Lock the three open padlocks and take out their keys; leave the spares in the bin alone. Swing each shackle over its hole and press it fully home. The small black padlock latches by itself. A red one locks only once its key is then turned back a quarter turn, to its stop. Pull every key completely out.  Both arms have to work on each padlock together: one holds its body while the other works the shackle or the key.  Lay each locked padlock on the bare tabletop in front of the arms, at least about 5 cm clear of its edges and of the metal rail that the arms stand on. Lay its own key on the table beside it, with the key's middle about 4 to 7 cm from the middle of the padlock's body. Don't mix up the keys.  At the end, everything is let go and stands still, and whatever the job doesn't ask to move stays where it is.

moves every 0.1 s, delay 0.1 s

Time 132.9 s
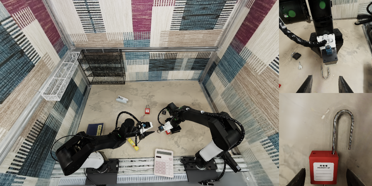C551 R553715334484599495466500594062 L520685325592530525522514403040

R499509495
R499509493
R500509493497500498500
R500509492497500498500
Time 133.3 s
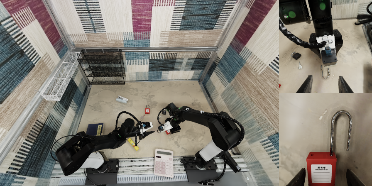C551 R553716334483598495466499594062 L520685325592530525522514403040

R501507493497500498500
R501504496
hold
hold
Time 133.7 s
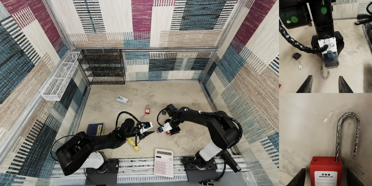C551 R552718333485599493466501594062 L520685325592530525522514403040

hold
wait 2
R500499500501499500464
R500499500501499500464
R500499500501500500480
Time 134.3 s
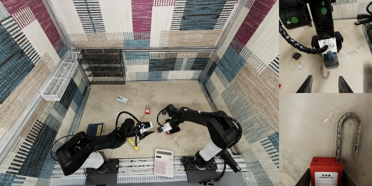C551 R552718333485599493466502594042 L520685325592530525522514403040

R501499501501500500487
R501499501501500500487
R501499500500500500487
R500490495498498501490
R499481488495497503490
R497464490491497512490 L510500504501499499500
R493449496488498523490 L520501508502499498500
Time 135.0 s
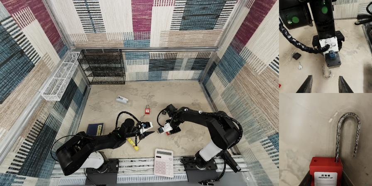C551 R553717331485599491466503594039 L520685325592530525522514403040

R499445504489502532490 L535507512501499499500
R507449505490505536490 L546504517502499498500
R511464497492503531490 L544495519504498496500
R508473494495502525490 L535490518505497495500
